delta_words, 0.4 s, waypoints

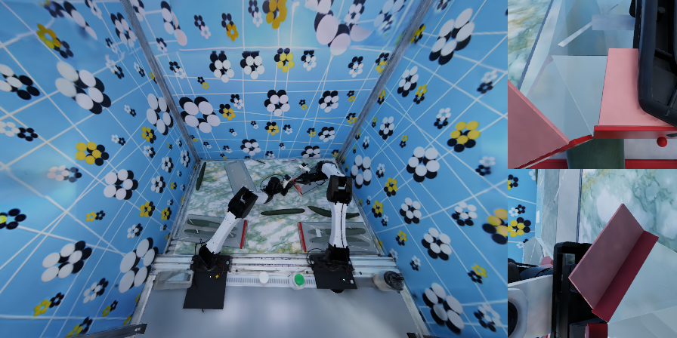R 250 835 598, -94 34 2, 34 92 19, 1. L 220 898 606, 83 31 46, 49 -2 -87, 20. Camera 915, -3 76 65, 100 4 0

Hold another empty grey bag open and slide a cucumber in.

R up 1 tipaway 0 close 1 L right 2 up 26 away 3 tipaway 2 tipright 2 close 3
